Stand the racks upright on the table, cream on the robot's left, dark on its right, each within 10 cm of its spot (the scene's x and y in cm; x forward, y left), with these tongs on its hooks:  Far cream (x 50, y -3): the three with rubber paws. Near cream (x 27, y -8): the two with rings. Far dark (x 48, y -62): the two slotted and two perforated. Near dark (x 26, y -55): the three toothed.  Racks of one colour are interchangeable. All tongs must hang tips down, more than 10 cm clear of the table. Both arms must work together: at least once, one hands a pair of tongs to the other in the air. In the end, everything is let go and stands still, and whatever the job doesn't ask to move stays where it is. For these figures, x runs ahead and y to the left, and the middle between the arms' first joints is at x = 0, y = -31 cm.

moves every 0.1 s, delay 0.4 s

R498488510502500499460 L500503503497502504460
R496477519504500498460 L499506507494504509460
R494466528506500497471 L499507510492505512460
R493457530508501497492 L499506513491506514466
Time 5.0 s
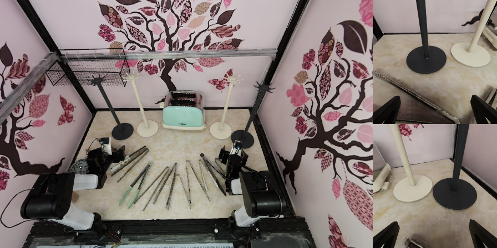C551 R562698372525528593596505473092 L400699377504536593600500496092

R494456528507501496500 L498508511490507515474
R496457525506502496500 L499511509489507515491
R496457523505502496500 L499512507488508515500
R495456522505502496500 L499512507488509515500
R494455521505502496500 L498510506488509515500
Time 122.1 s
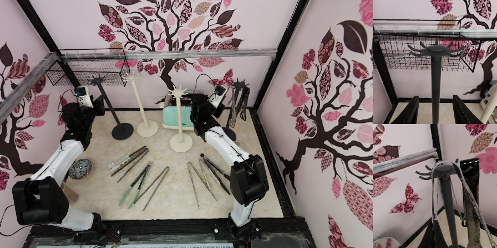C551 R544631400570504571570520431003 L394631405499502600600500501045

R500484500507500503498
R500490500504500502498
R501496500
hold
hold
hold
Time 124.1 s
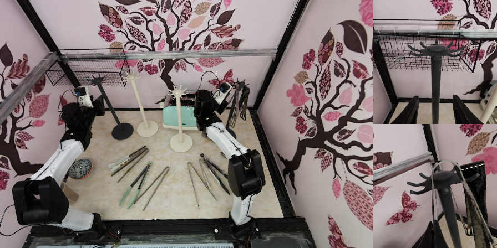C551 R550630405574501567565525428003 L394631405499502600600500501045

R499514503
R500517503
R500517503
R499513503
R498511503
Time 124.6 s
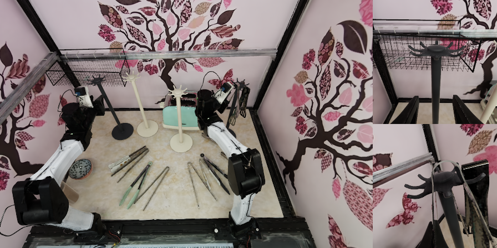C551 R551631407574500568565528429003 L394631405499502600600500501045

R498510503
R498511503
R498511503498499499498
R498510503
R499508502
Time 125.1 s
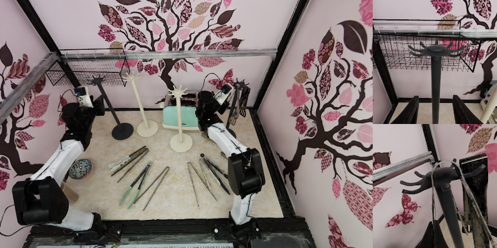C551 R552632407574500568565528429003 L394631405499502600600500501045

R499504501
R499504500
R500504500
R499504500
R500503500
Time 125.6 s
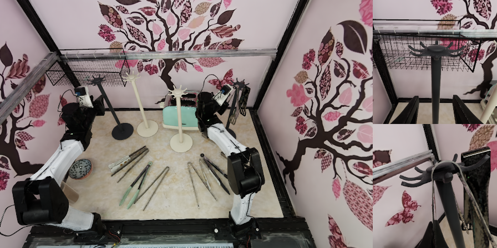C551 R551634408573500568565528430003 L394631405499502600600500501045

hold
hold
hold
hold
hold
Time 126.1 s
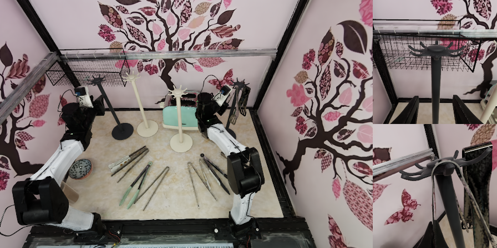C551 R551635408573501568566526430003 L394631405499502600600500501045

R500498500
hold
R500498500
R500498500
R500498500
R500498500
hold
R499496498500494500498
R499494496500488500498
R499491493500484500498
R500486492501481501498
R500488492502479501498
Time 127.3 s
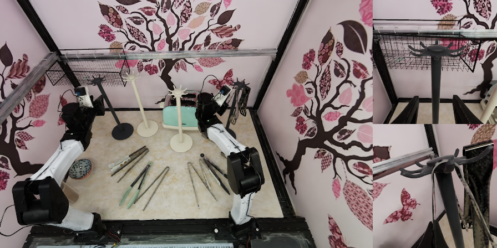C551 R551635408573501569566525429003 L394631405499502600600500501045

R500490492502476501498
R500491491503475501498
R499490492503474502498
R498490493504473501498
R497490493503473501498
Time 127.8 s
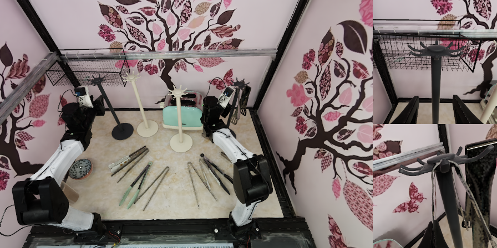C551 R552636406559503581578524442003 L394631405499502600600500501045

R497491493503473501498
R496491493503473501498
R496492492503472501498
R495493491503472501498
R495493491502472500498
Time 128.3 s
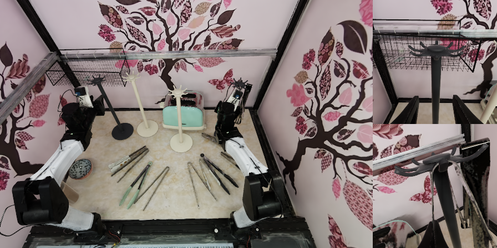C551 R554636403532505595591525468003 L394631405499502600600500501045

R494494491502472500498
R494494491502471500498
R493495490502471500498
R493494490502471500498
R493495491502471500498
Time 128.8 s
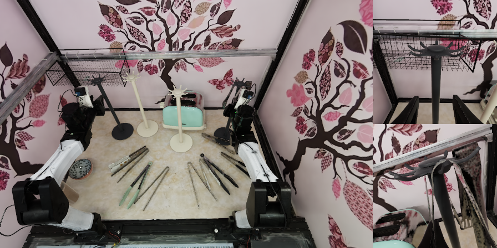C551 R556635402502504600596528497003 L394631405499502600600500501045

R494497494502473500498
R494498496503474500498
R494500496502478499498
R493499496502485499498
R493499497501490499498
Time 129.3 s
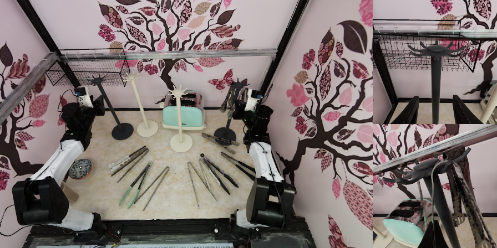C551 R558635400474504596592530524003 L394631405499502600600500501045

R494498498501494500498
R496497499501497500498
R497496499
R498496500
R498497500
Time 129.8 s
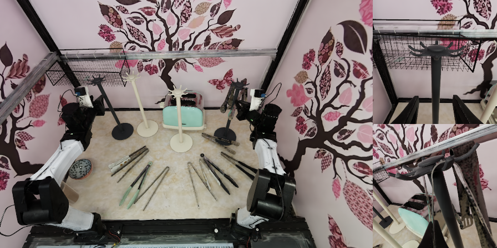C551 R558636399453503588585530544003 L394631405499502600600500501045

R498497500
R499497500
R499497500
R499497500
R499497500
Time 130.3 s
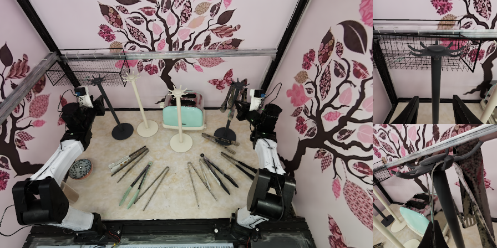C551 R557636399452503587584530546003 L394631405499502600600500501045

R500497500
R501497500
R501497500
R500497500
R500498500
R500498500
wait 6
R500499500500500500518
R500500500500500500518
R500500500500500500514
R500503500
R500504500
R500503499
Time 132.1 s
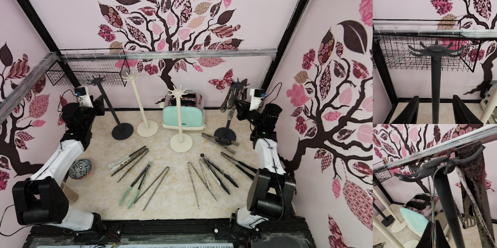C551 R557635399451502587584529546013 L394631405499502600600500501045

R500503500
R500504500
R507503487
R515503474
R506498463499499498505
R492490457499497495505
R484489468500496495500
R473502480495495494500
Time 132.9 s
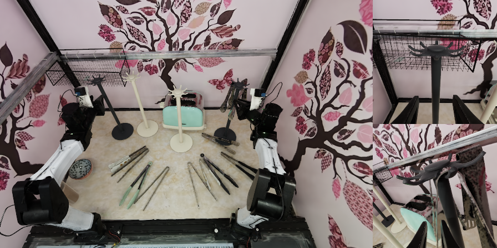C551 R558635398451501587584529547020 L394631405499502600600500501045

R465520491489495493500
R459529496484495493500
R463530498484497490500
R470530500485499488500
R475532501486500488500
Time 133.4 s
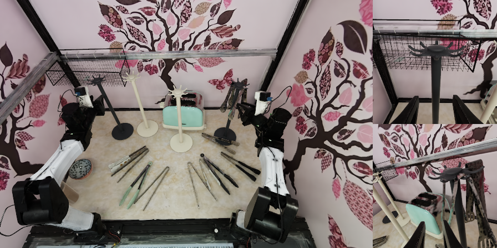C551 R558628387451501587585523548025 L394631405499502600600500501045

R476539501485500485500
R476544502483500483500
R481539501486500485500
R482539498486498483500
R482540496486497480500
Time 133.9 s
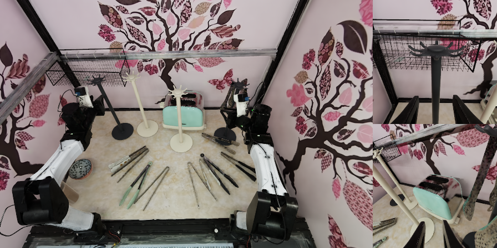C551 R540639387444523580583524551025 L394631405499502600600500501045

R486531496489497483500
R485536494489496482500
R487541493488496480500
R490532495490496484500
R491535495489495482500
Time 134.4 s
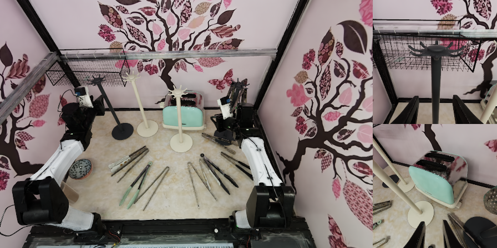C551 R530652388447545572584517551025 L394631405499502600600500501045

R494538494489495480500
R495544496488493477500
R495549495486492475500
R504550497486493474500
R509548498487493473500
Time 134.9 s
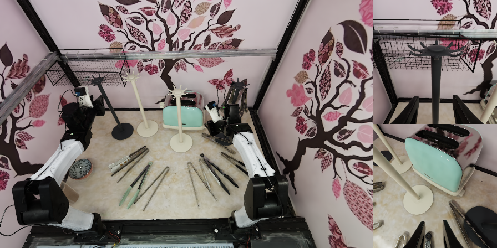C551 R525664387454563562583508555025 L394631405499502600600500501045

R515545499488493472500
R519544500488493472500
R523543500487493472500
R525542500487493472500
R526539498487493473500
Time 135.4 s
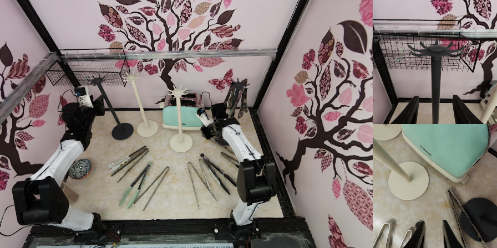C551 R522679388467580549579495561025 L394631405499502600600500501045

R525535496487493475500
R522527494489493479500
R518523494491494483500
R514519493492495487500
R511518494493496490500
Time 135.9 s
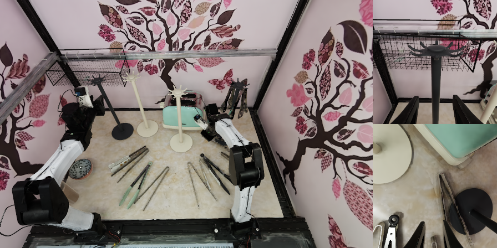C551 R529696392493593535570480568025 L394631405499502600600500501045

R508516495493497492500
R507515494494497493500
R506513495494497494500
R507513494494497494500
R507514495495498495500
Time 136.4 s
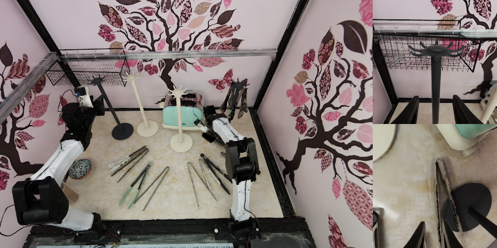C551 R534703393506596529563474573025 L394631405499502600600500501045

R506513494495498495500
R505510494495498496500
R504508494496499496500
R504507494496499497500
R504506494496499497500
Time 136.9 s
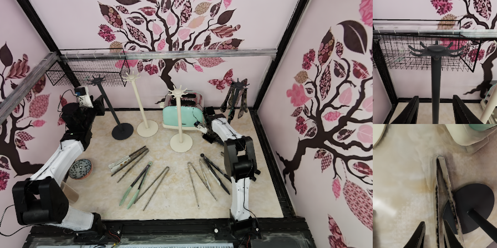C551 R536706393509596527560473575025 L394631405499502600600500501045

R504506494496499497500
R503506494496499498500
R502504495497499498500
R501501496
R501500498
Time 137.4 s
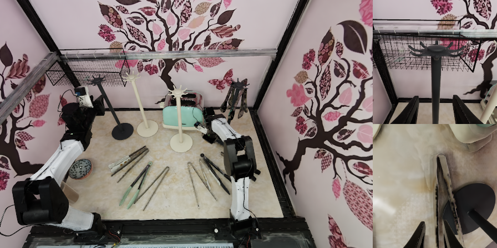C551 R536707393510596526559473576025 L394631405499502600600500501045

hold
hold
hold
hold
R500506506500501501500
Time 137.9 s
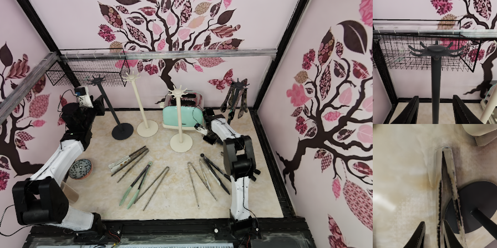C551 R537709392512596523558474577025 L394631405499502600600500501045

R501512512
R502521514
R502527512
R503525509
R504520509
R504515507
